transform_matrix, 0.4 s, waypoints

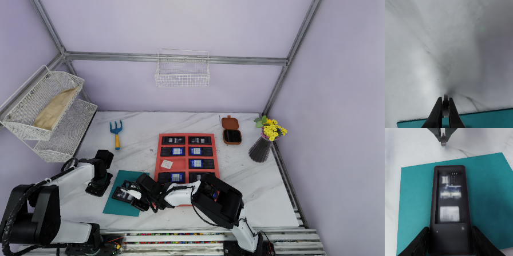R 188 185 22, 15 68 -72, 98 -22 -1, 55. L 215 354 32, 3 31 -95, 98 -19 -3, 9. Camera -98 -54 862, 65 0 -76, 3 -100 3
right matrix: 0.162 0.975 0.149 0.188 0.697 -0.221 0.682 0.185 0.698 -0.006 -0.716 0.022; gripper: 0.055
left matrix: 0.191 0.981 0.026 0.215 0.933 -0.189 0.305 0.354 0.304 -0.034 -0.952 0.032; gripper: 0.009

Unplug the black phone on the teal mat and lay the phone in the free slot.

right matrix: 0.164 0.975 0.148 0.188 0.703 -0.221 0.677 0.185 0.692 -0.007 -0.721 0.032; gripper: 0.040
left matrix: 0.203 0.978 0.042 0.220 0.945 -0.207 0.254 0.350 0.257 -0.012 -0.966 0.042; gripper: 0.000
